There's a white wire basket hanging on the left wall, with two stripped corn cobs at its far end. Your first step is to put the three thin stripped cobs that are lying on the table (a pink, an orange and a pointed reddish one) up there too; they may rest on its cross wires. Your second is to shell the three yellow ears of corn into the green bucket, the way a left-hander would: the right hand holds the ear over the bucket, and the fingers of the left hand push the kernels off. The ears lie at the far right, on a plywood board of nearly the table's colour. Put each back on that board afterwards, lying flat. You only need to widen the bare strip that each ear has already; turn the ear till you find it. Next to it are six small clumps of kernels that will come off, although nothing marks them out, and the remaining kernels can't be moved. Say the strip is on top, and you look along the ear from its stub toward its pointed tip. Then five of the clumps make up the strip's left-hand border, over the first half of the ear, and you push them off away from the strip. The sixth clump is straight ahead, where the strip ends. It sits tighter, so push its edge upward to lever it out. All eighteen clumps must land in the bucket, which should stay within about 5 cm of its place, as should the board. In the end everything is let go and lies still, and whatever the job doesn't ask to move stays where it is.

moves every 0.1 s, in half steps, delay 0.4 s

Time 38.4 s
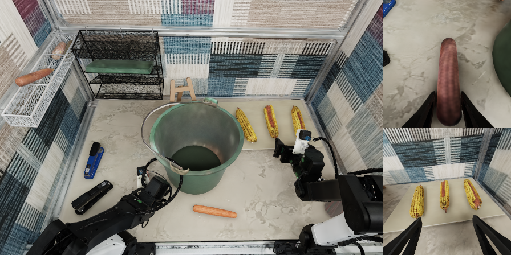C552 R600694388501523597600506497094 L459720341482578560597502526045

L501498502500500500467
L501498502500500500467
hold
hold
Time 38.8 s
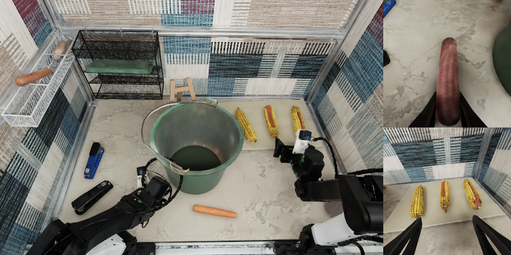C552 R600694388501523597600506497094 L459720341482578560597502526034

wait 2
R512506504499502496500 L501486502
R524514508498504494500 L503476501
R551530517493508488488 L500444500
R574538528494510483488 L497420497500502500490
R588538536496510478484 L478392499501510508490
R587534540497508475490 L459384498500516517490
R575524536502504476495 L442380498496520529490
R564516534502502478500 L437380498494524534490
